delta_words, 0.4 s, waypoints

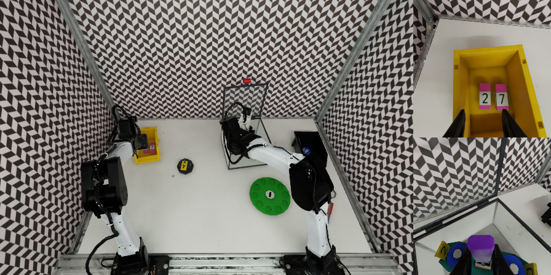R 167 698 630, 38 40 83, 91 -2 -41, 21. L -324 777 617, -9 72 68, 99 0 13, 42. Camera 886, -1 77 63, 100 1 0

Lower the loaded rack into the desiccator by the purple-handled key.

R right 6 up 2 near 6 tipaway 2 cw 12 tipleft 1 close 17 L right 0 tipaway 0 close 1
